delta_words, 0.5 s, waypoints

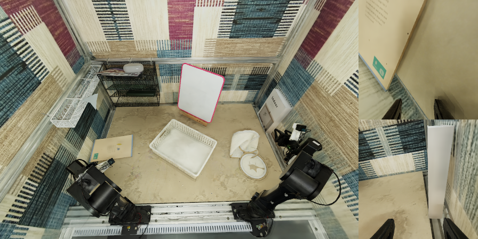R 577 717 487, -1 19 98, 99 15 -2, 61. L -477 855 324, -24 80 55, 52 59 -62, 39. Camera 880, -1 78 63, 100 1 0

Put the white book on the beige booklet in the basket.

R right 22 away 36 tipaway 6 cw 6 tipright 5 open 1 L left 32 up 30 away 18 tipaway 7 cw 9 tipleft 12 close 1
